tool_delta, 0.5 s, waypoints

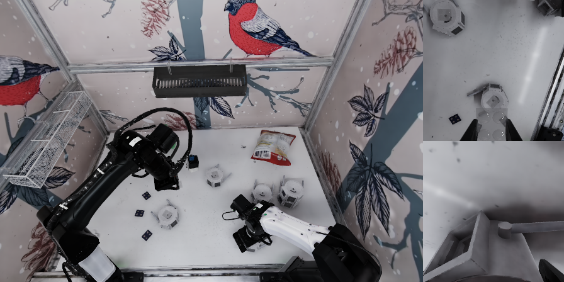R 130 866 239, 1 100 -1, 89 -1 45, 94. L -142 635 356, 28 96 6, 26 -1 -97, 27. Camera 895, -2 76 65, 100 3 0

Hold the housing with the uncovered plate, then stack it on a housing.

R503499500500501500501 L500500500500500500495
